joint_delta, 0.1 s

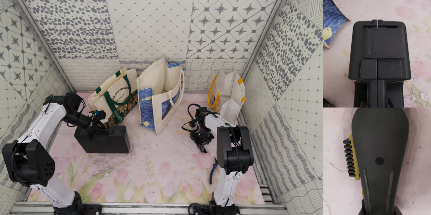R joints 6 109 71 -52 0 -20, 331 -275 17, -3 0 -100, 42 -91 -1, 26. L joints 3 98 88 -82 42 93, 308 210 197, 0 -68 -73, -100 -1 1, 19. Camera -112 -74 885, 63 2 -77, 1 -100 -1

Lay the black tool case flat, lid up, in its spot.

R500500500500500500474 L504483462520545508481
